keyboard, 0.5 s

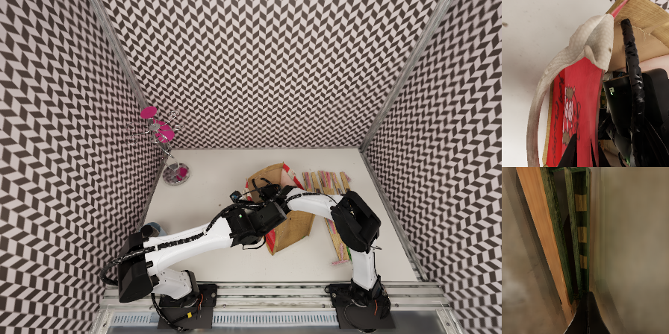R 166 841 426, 33 89 32, 81 -44 39, 0. L 16 679 346, 10 71 69, 75 -51 42, 12. Camera 872, -1 77 64, 100 1 0

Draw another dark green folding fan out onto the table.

R> a13 f1 s7 k2 j3 L> x12
